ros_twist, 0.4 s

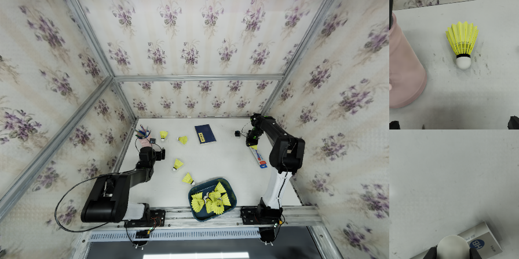R 418 -343 68, 5 0 -100, 93 -36 4, 24. L 380 300 78, 88 2 -47, -2 -100 -9, 89. Camera -58 53 791, 65 -2 -76, -2 -100 1

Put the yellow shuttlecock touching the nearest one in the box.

right_twist: {linear: {x: -0.108, y: 0.093, z: 0.015}, angular: {x: 0.03, y: 0.16, z: -0.36}}
right_gripper: {position: 0.014}
left_twist: {linear: {x: 0.000, y: 0.000, z: 0.000}, angular: {x: 0.00, y: 0.00, z: 0.00}}
left_gripper: {position: 0.089}
